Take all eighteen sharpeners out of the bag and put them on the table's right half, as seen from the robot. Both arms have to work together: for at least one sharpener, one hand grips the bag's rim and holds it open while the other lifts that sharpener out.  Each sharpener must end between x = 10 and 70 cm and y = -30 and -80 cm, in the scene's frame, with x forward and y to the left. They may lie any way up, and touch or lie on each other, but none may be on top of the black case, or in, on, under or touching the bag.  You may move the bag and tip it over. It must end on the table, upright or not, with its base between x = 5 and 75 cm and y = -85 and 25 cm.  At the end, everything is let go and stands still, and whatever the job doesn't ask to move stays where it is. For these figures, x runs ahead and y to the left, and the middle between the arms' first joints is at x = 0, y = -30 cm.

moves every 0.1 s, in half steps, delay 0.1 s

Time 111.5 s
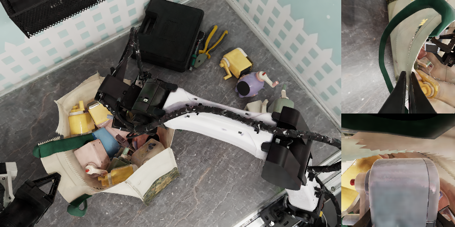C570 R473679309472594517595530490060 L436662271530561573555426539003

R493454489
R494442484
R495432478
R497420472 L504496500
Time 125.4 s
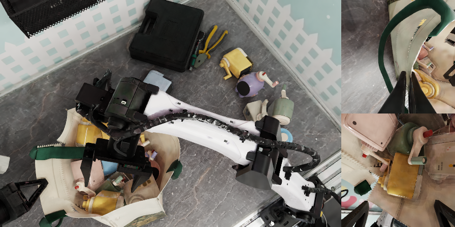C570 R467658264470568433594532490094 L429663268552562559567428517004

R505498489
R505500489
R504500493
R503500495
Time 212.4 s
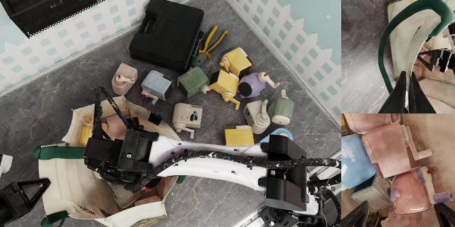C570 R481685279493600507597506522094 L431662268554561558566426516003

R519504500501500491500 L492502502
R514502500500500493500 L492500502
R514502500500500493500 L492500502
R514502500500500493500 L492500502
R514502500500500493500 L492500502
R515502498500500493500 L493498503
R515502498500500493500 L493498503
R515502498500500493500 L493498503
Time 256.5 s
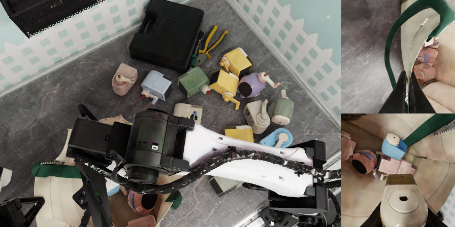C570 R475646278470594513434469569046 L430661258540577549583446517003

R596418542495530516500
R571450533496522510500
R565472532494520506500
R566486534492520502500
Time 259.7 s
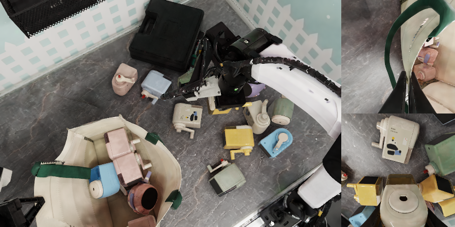C570 R533679325494600501489498599046 L430661258540577549583446517003

R507554500498508499500
R507554500498506499500
R503544502500506500500
R503540502500506500500
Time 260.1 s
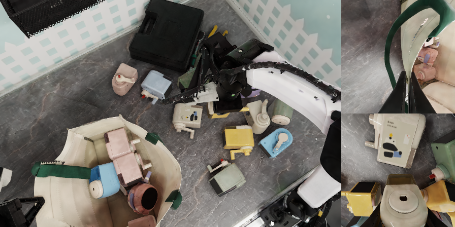C570 R533687325494600501490498600046 L430661258540577549583446517003

R504532500
R506528499
R507518497
R507516497498506499500
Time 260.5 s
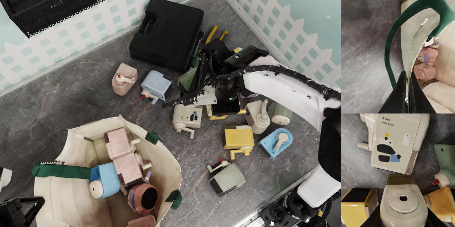C570 R533692325494600502490497599046 L430661258540577549583446517003

R508518495497506498500
R510522492497506498500
R510522492495506497500
R510518492495506497500
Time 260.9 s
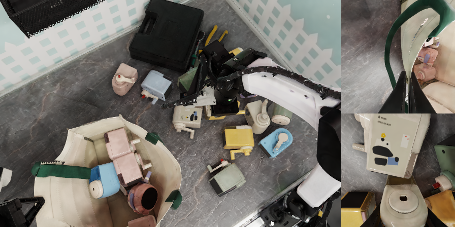C570 R533694326493600503490497599046 L430661258540577549583446517003

R509512494497506498500
R510508492497506498518
R511506490495506497518
R511504490495504497512
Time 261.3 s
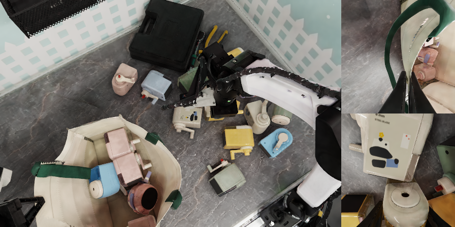C570 R532695326493600503491496599057 L430661258540577549583446517003

R511504490495504497500
R511504490495504497500
R509502489495504497500
R508502491
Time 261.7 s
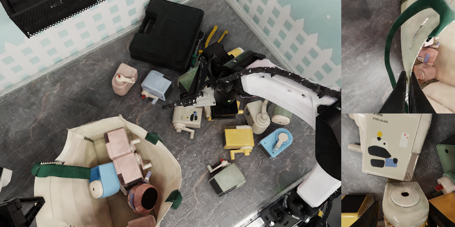C570 R533696326493600503492497600064 L430661258540577549583446517003

R505500492
R503500495
hold
hold
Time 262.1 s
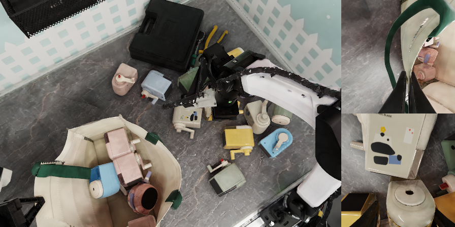C570 R534696325495600501493499600064 L430661258540577549583446517003

hold
hold
R500450500
R501402498502498504500
R487360487504492509500
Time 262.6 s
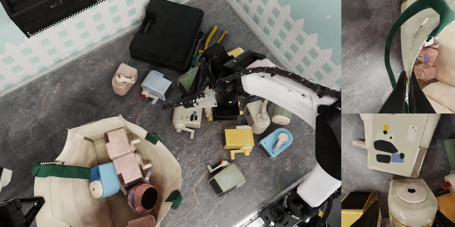C570 R534693324496600499493501600064 L430661258540577549583446517003

R474336474508488517500
R455344443505486518500
R441364418501484517500
R425384401498482515500
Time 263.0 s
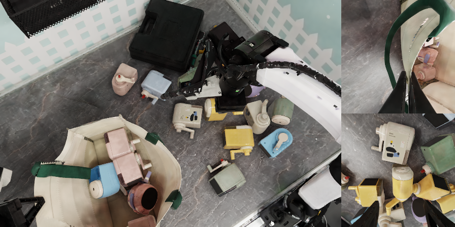C570 R529670321488599505488494599064 L430661258540577549583446517003

R422392399498486515500
R421394400499492516531
R418394401498494518531
R426410411499496516516
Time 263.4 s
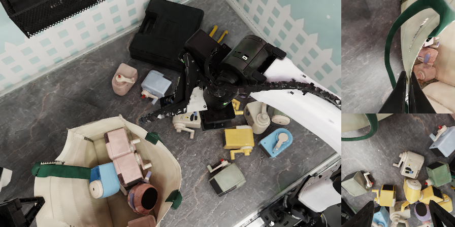C570 R515655306482598504479493598093 L430661258540577549583446517003

R435428423499498513500
R441450432496500510500
R454468452497500505500
R449476454498500506500
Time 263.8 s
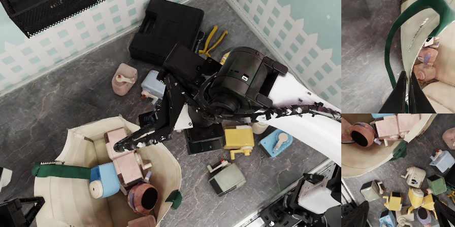C570 R507646295477597503477491597094 L430661258540577549583446517003

R441478451502498508500
R428474442504496512500
R438478456505498510500
R438490463505500510500
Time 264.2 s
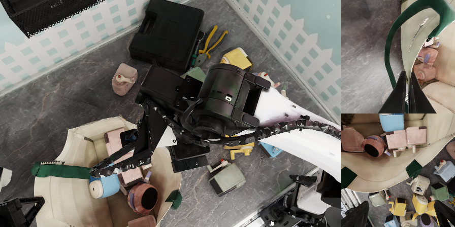C570 R499644286476597502474492596094 L430661258540577549583446517003

R433504464505500510500
R418510458506498513500
R424506466508498514500
R422512474507498519500
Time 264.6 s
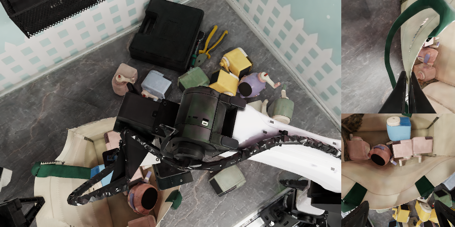C570 R491647278476597501471492595094 L430661258540577549583446517003

R421520479509500520500
R412536475506498520500
R424538478505498515500
R424548485504498517500
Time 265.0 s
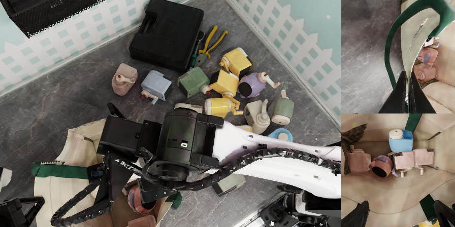C570 R483652274472596503471489595094 L430661258540577549583446517003

R425552491504498519500
R424562490503496521500
R428544490503496521500
R427548492503496521500
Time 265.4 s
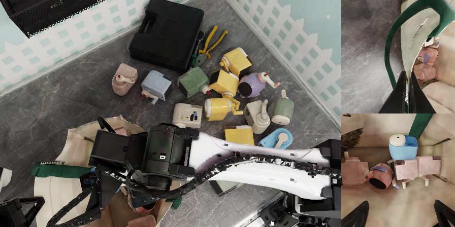C570 R478662273471596503471488595094 L430661258540577549583446517003

R425552495501496524500
R428564495499496523500
R433554493501496522500
R433544493499496523500
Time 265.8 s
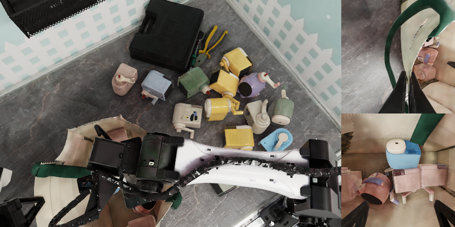C570 R473672273467594503471487595094 L430661258540577549583446517003

R438530494499494523500
R442528494498494522500
R449526494498494518500
R454522494499494516500
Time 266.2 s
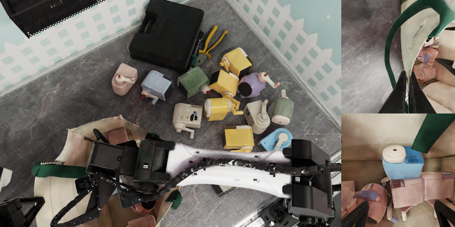C570 R468679274463593503471486595094 L430661258540577549583446517003

R458516495499494516500
R463514495498496515500
R465514495499496513500
R465514495499494513500
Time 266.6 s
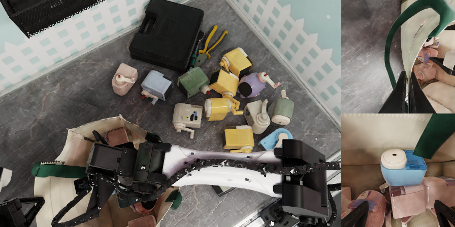C570 R466683273460592502471485595094 L430661258540577549583446517003

R467516493500494512500
R470512495500494512500
R471506494500494512500
R474500493499494509500
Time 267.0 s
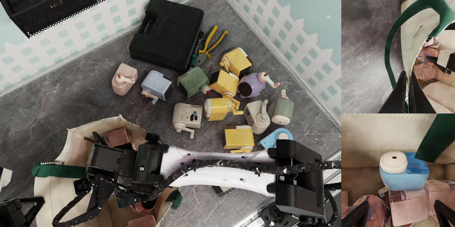C570 R464686273459591501471485594094 L430661258540577549583446517003

R475498494499494509500
R475498494499496509500
R475496494501496510500
R477494495501496510500
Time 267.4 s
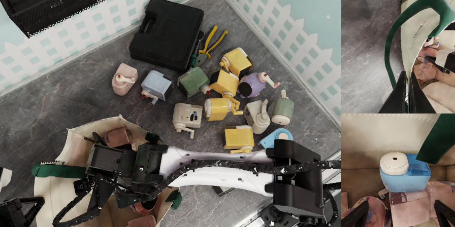C570 R463686273458591501470486594094 L430661258540577549583446517003

R485494498500496507500
R491496499
R496498500
hold
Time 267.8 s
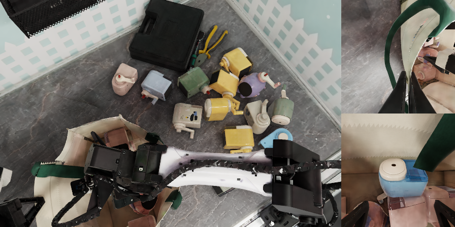C570 R461686273455589500469485594094 L430661258540577549583446517003

hold
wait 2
R483522504499498502500
R468544506496494502500
R459560505496494502500
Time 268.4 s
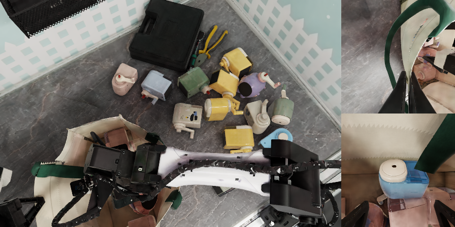C570 R461687273455589499468485594094 L430661258540577549583446517003

R457560504498496503500
R463538503498498506500
R467520503500498507500
R482514503
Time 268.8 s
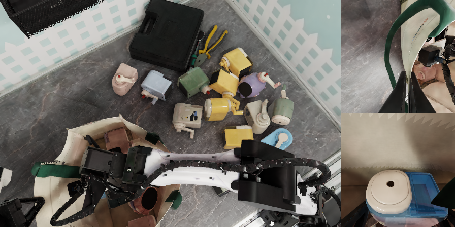C570 R455698273455589496466487593094 L430661258540578549583446517003

R489512502
R495508504
R498508503
R500506504501502498494
